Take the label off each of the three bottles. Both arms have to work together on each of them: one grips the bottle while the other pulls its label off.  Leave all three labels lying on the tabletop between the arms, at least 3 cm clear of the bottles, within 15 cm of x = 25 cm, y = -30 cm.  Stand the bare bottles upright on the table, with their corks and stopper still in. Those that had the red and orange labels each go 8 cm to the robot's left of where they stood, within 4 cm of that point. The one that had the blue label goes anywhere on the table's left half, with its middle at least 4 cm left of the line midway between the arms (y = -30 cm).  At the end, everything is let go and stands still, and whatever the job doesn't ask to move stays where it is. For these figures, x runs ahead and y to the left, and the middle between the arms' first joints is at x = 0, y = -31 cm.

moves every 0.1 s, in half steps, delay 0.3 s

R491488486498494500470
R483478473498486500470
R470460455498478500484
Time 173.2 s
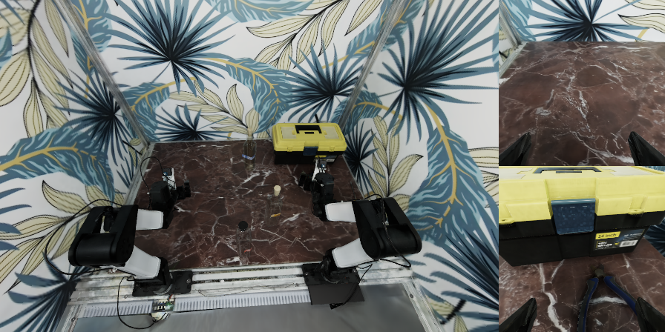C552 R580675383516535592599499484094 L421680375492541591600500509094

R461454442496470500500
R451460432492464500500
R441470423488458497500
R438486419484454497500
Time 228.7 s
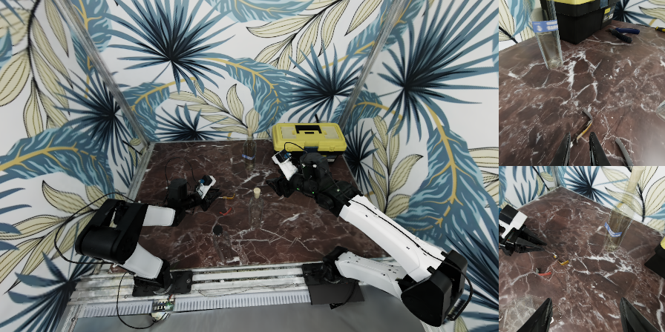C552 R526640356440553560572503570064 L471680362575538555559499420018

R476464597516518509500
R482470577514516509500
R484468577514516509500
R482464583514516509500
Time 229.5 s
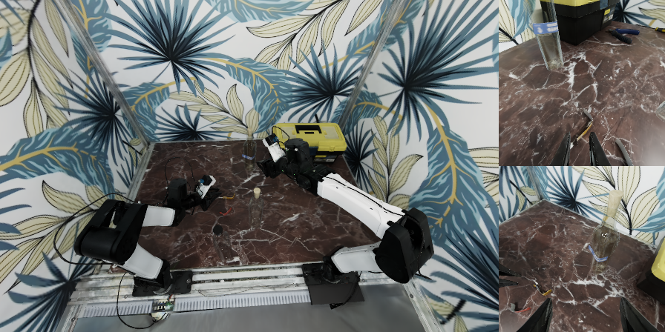C552 R518641379446548569579502561064 L471679362575538555559499420018

R483470575512516507500
R483476567510514506500
R492476548510510504500
R492476540510508504500
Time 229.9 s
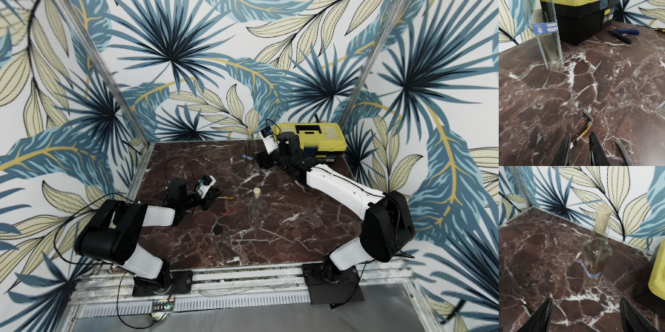C552 R515641388450547573583501556064 L471679362575538555559499420018

R492474538510508504500
R490476540508508504500
R490478536508508504500
R493480532508506504500
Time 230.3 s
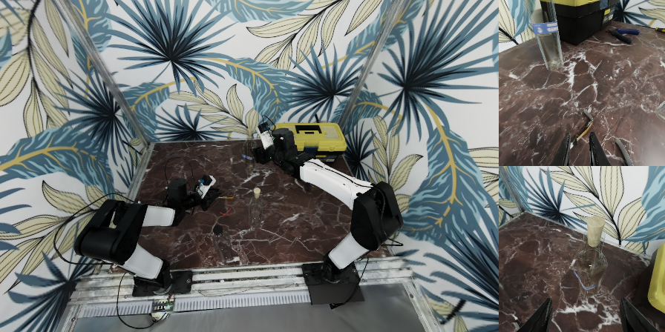C552 R514641394452545575585501553064 L471679362575538555559499420018

R493480530508506502500
R493480532506506502500
R493480530506506502500
R495482524506504504500
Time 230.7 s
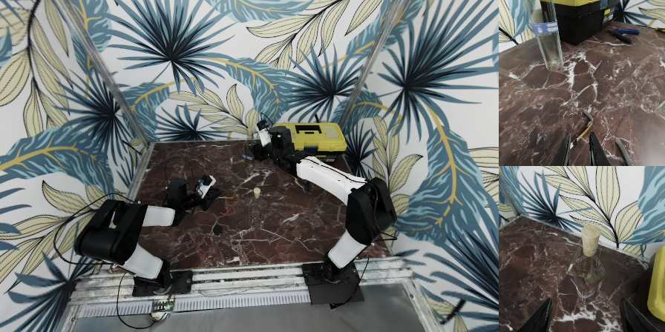C552 R513641397454544577586501551064 L471679362575538555559499420018

R497486516506504502500
R497484514506502502500
R497484514506502502500
R499486514
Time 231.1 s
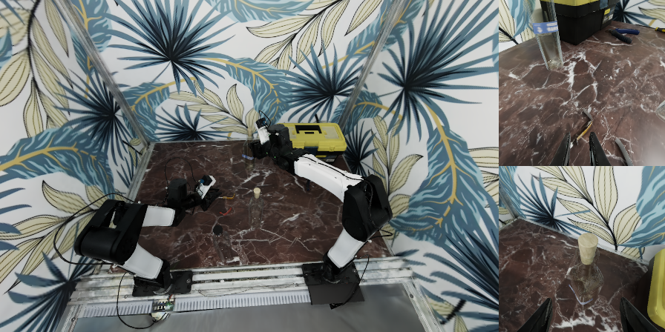C552 R512641400455544578587501549064 L471679362575538555559499420018

R497486512
R498486510
R498488508
R500492504
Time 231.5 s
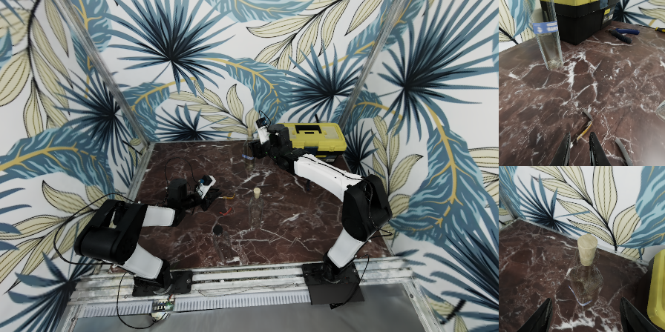C552 R512640400455543578587501549064 L471679362575538555559499420018

hold
hold
hold
hold
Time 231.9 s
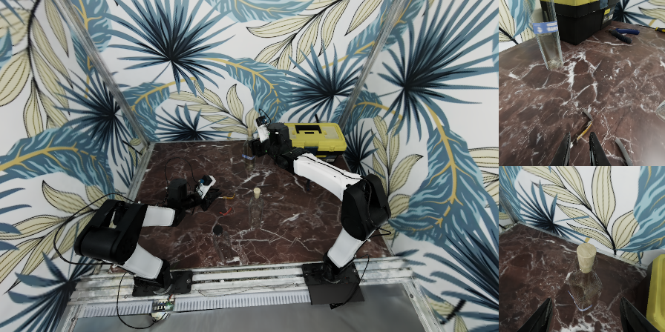C552 R511639402455541580587501549064 L471679362575538555559499420018

R491508518
R482512533
R474518549
R476520549
R480514543
R489506528
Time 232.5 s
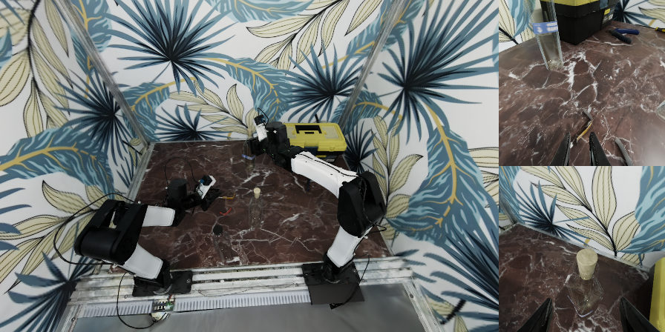C552 R509640405455541579587501549064 L471679362575538555559499420018

R491502524500500500493
R491502520500500500493
R491504522
R493514518
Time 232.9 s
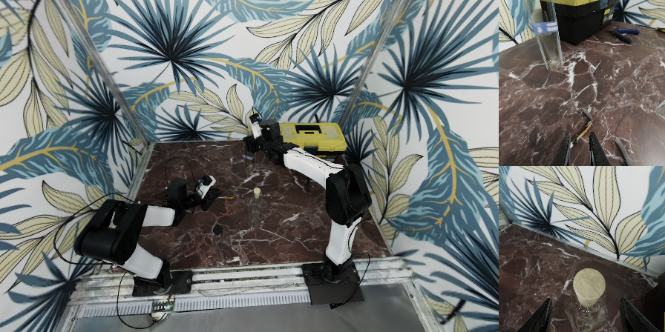C552 R506643411456542579587501549062 L471679362575538555559499420018

R495516516
R495514514498500500492
R495514514498500500492
R497512512
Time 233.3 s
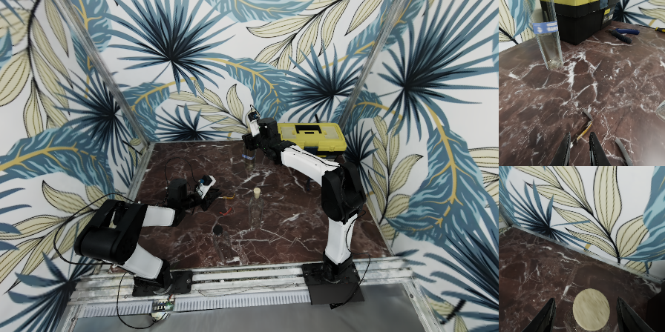C552 R504643414455541580587501549057 L471679362575538555559499420018

R498508510
R502504506
R502500504
hold
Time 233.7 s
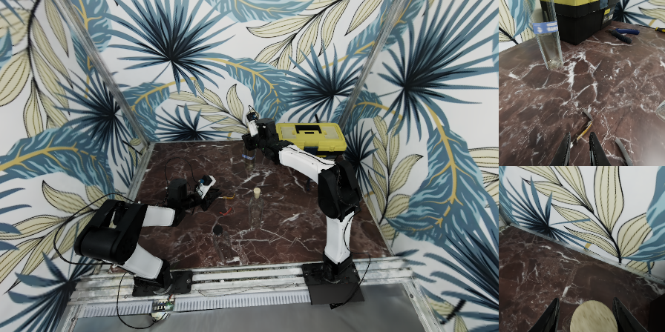C552 R503645416456542579587501549050 L471679362575538555559499420018

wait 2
R500500502500500500460
R500500502500500500460
R498502500500498500469
R498502500500498500473
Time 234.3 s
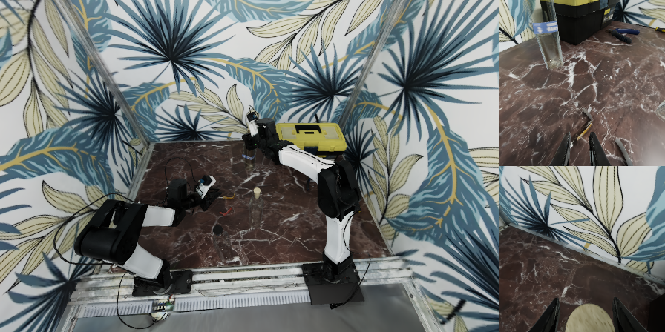C552 R503645417456542579588501548040 L471679362575538555559499420018

R498500500500500500473
R500502500500500500473
R496470504508500504490
R494440508516500511490
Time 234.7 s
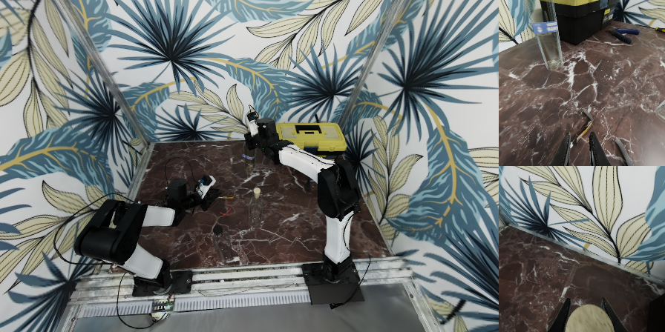C552 R503645417456542580588501548027 L471679362575538555559499420018

R491412512523500515490
R491410512525500515490
R491384514527500517490
R493356512531500517490
R478348499531494517490
R467350482529488517490
R450370462525480515490
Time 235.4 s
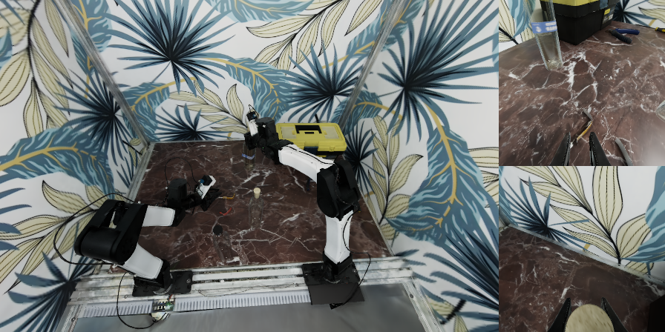C552 R503644418456541580588501548027 L471679362575538555559499420018

R434382445521472513490
R417388428522464511490
R431384439523470513490
R433378439527468515490
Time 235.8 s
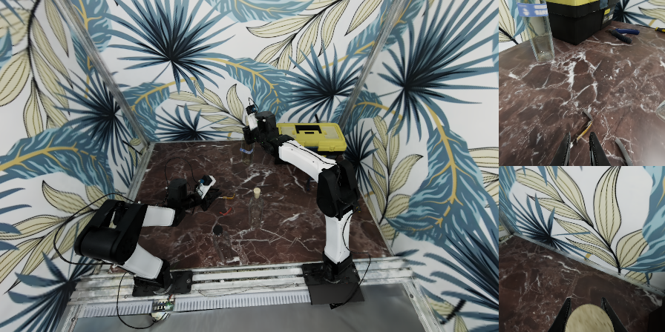C552 R500638418453538580587501550027 L471679362575538555559499420018

R456376456527478517490
R448376450529474517490
R435376439529470517490
R444376447529474517490
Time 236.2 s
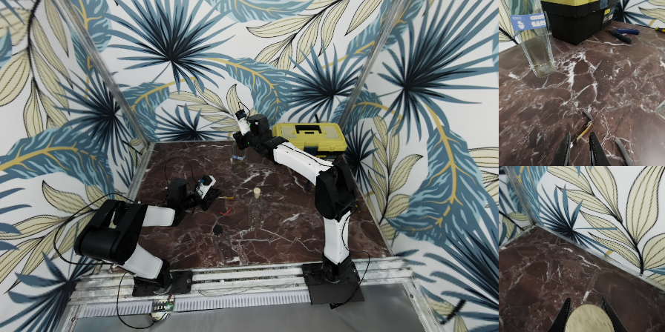C552 R490639410443541571579502562027 L471679362575538555559499420018

R456378456527478519490
R454384454527476519490 L494494510502502498494
R444392447527472519490 L485488517504504494494
R437404443527470519490 L479478529506508490500
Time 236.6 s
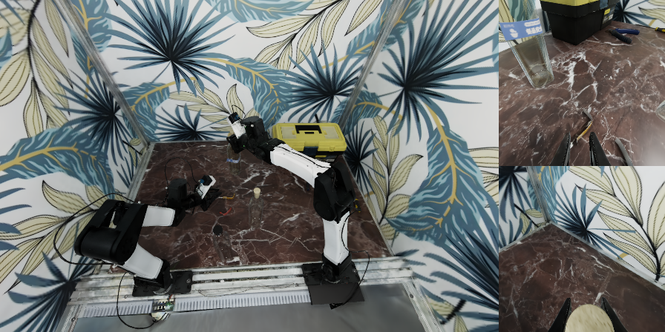C552 R483639405436541565572502569027 L471679362575538555559499420018

R429418439527468519490 L474470539511512486500
R446426453527474519490 L476466545513514485500
R465436472525482519490 L478468543513518483500
R481444485523490517490 L482468543513518483500
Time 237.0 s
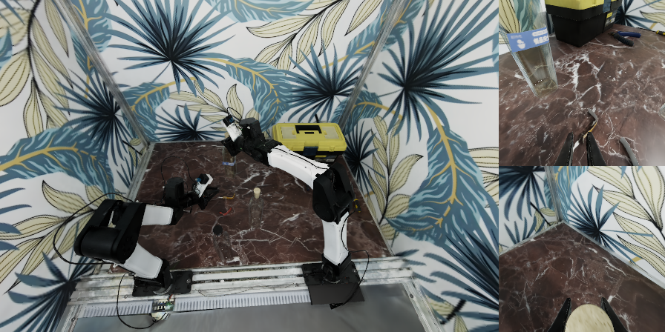C552 R477639400430541559566502576027 L468678364575535556560498420013

R486446491523494517490 L484468543513520483500
R490460492517494513490 L490472536511518484500
R490470490514494509490 L497478528507514486500
R493476488510494506490 L501484520505512488500
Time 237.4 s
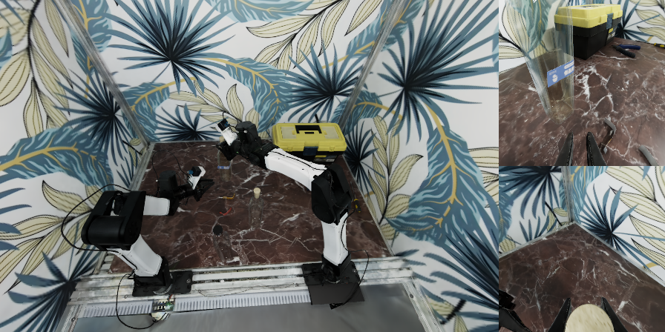C552 R473640396426539555560502580027 L463673372580526555557499418013

R492470490512494509490 L501492514500510490500
R493472488510494506490 L503498512498506494500
R492472490510496506490 L506502510498504496500
R492476490508496506490 L508504510
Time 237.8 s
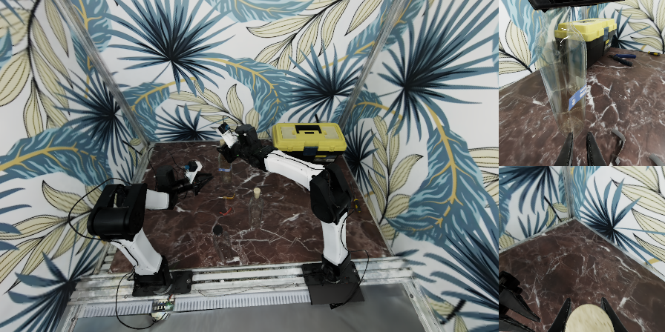C552 R473644395427541554560502580027 L462669376584519551552501415013

R495482488506496504490 L510506510
R495488488506496502490 L509508512
R497494486504496502490 L509508512
R497500486502496500490 L511510513
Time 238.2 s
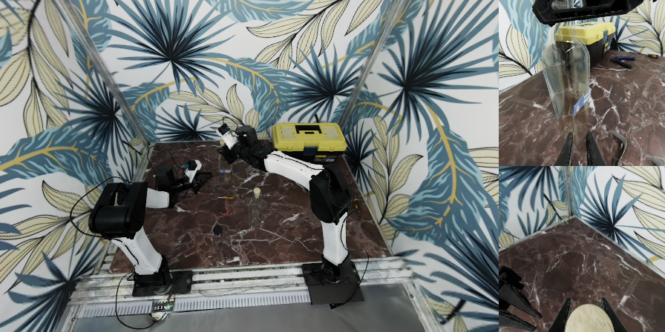C552 R474645395427542554560502580027 L462669377584517551552501414013

R497502486 L509508512
R497502486 L508510510
R497502486 L506508510
R497502486 L504508510
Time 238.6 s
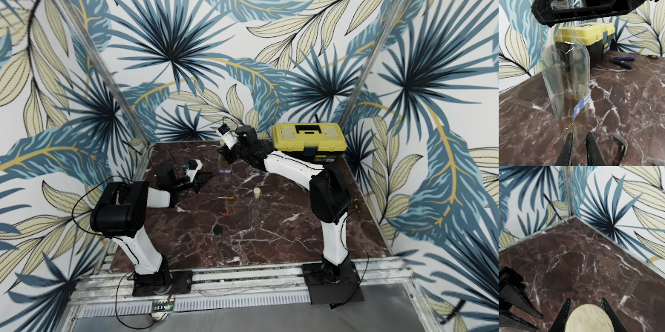C552 R474645395427542554560502580027 L463669378585517550551501414013

R497502486 L504510510
R497502486 L504510510
R497502488 L502508508
R499502488 L502504504
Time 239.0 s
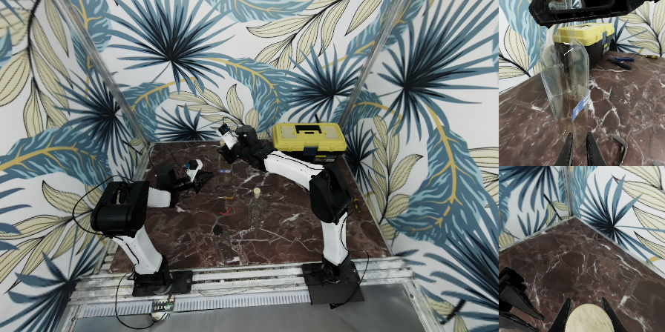C552 R473645395427541554560502580027 L463669378585517550551501414013

R498502490
R498502492
R498502494
R500502494
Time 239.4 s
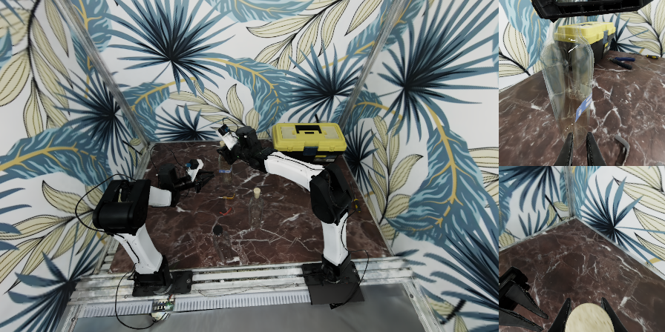C552 R473645394426541554560501580027 L464670379585517550551499414013

R500502494
R500502494
R500502494
R500502494
R500502494
R500502496
R500502496
R500502496
R500502496
R500502496
R500502496
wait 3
L506504508
L511508515
L521510519
L525508519
L523500519
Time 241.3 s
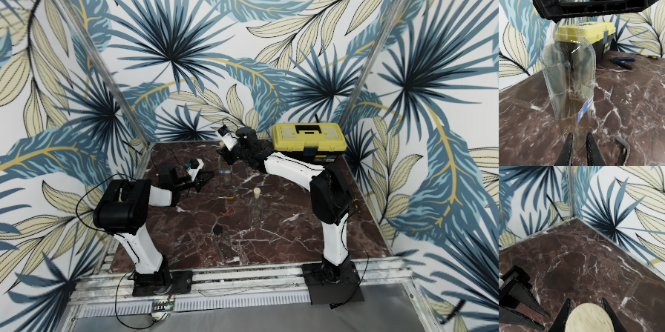C552 R473645394426541554559500581027 L464670380585517550551499414013

L517496517
L509494514
L506496510
L506496508
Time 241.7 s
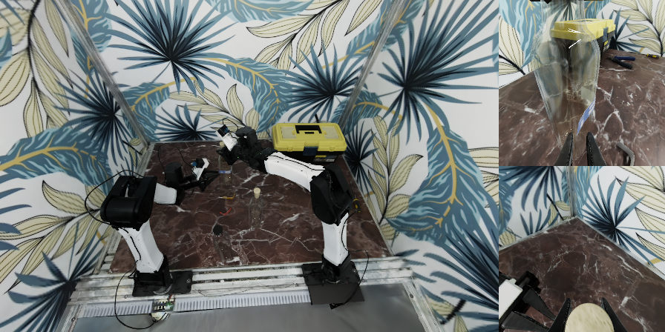C552 R473645394426541553559501581027 L469672382586518548550498413013

L506494508
L504494506
L500494506
L500494504
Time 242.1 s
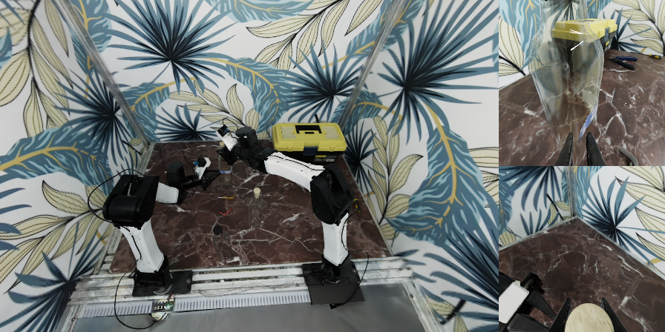C552 R473645393426541553559501581027 L470672383585518549550498414013

L500494504
L500494504
L500494504502500498487
L500494502502500500487
L498494504
L498494506
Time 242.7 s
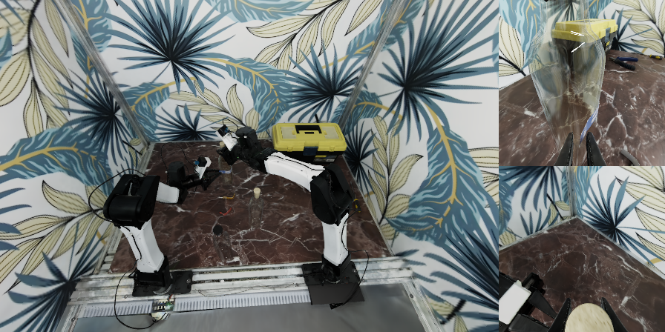C552 R473645394426541554559501581027 L470672383585518549550498413008

L498494506
L498494500502500500497
L500496492502504500497
L503494476502512500497
L506496458500518500497
L507496444500524498497
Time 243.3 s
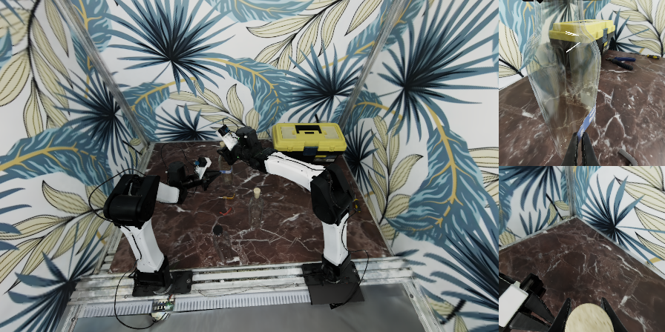C552 R474645394426541554559501581027 L471672383586517548549498413004

L509496432496530498498
L512496422494534498498
R500500504 L514496423494534498498
R502500508 L516498423496534498498
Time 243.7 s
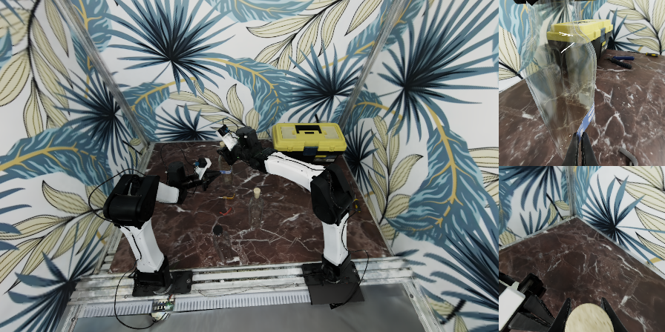C552 R473645393426541553559501581027 L471672382587517547547501412003

R504500510 L518498423496534496498
R504500510 L513496439496526498498
R504500510 L508496446498522498498
R502500510 L506494448498520498498
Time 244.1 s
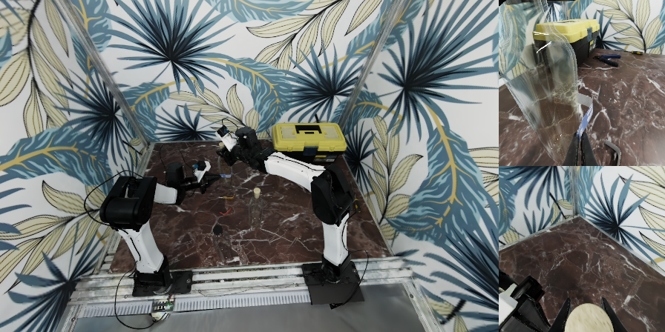C552 R473645392425542552558502582027 L471672376591518538539500408003

R502500510 L506494448498520498498
R502500510 L506496454496518498498
R502500508 L504494460498514498498
R502500508 L502494466498510498498
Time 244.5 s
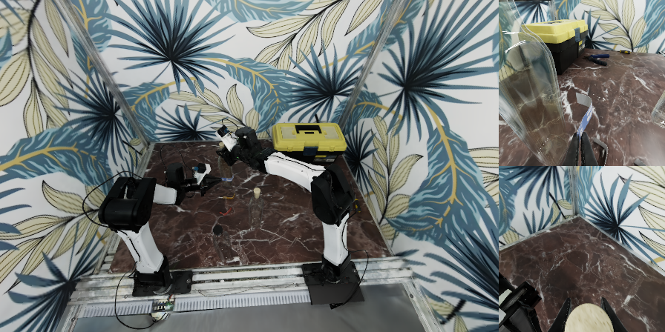C552 R473645392426542552558502582027 L473672372594517530531500405002

R502500508 L501494470498510498498
R502500508 L501494472498508498498
R500500508 L501492472498508498498
R500500506 L501494476498506498498
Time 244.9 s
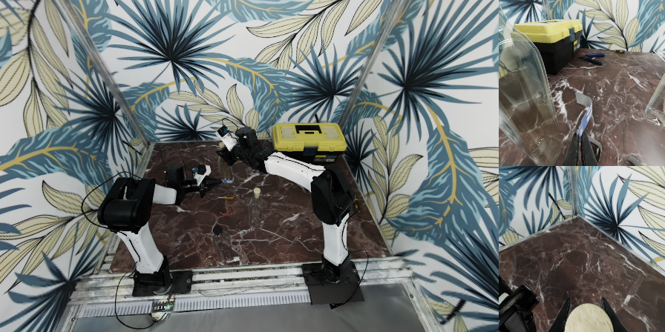C552 R473645392426542552558502581027 L473672371594517528529500404002

R500500506 L501496484
R500500506 L500500494
R500500506
R498500504
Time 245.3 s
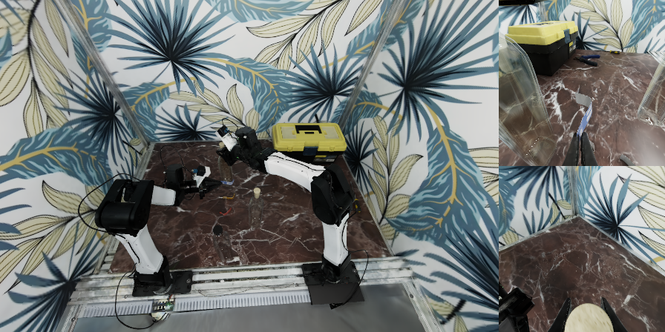C552 R473645392426542552558502581027 L473671368595517526526499403002

R498500504
hold
L518512493498500506498
L537524486497500512498
